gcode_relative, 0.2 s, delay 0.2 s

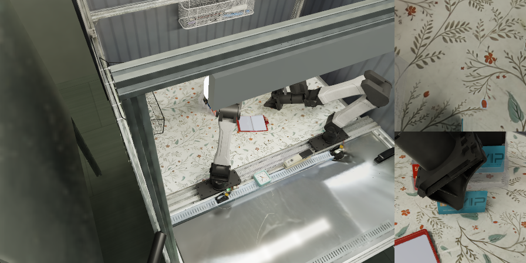R 265 -92 90, 67 60 -44, 66 -75 0, 0. L 384 34 28, 45 -42 -79, -67 -74 2, 5. Camera -483 624 1173, 55 -24 -80, -40 -91 0

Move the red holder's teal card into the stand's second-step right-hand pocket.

T2 G91 G1 X-0.4 Y0.0 Z-0.1 A-0.2 B0.1 C0.0 S6.5
